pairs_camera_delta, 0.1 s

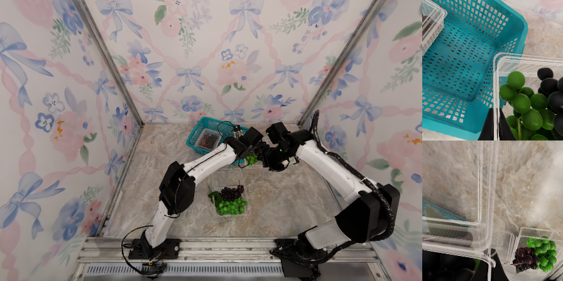R 254 117 712, -14 49 86, 4 87 -49, 2. L 160 45 778, 22 1 97, 95 -22 -22, 4. Camera 797, 0 -63 -78

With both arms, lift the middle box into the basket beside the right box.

R: position x=-30 y=-31 z=+15 rotation rx=+2.0 ry=-0.5 rz=+1.0 grip=-2 | L: position x=-30 y=-34 z=+9 rotation rx=+2.0 ry=+1.1 rz=-0.3 grip=-4
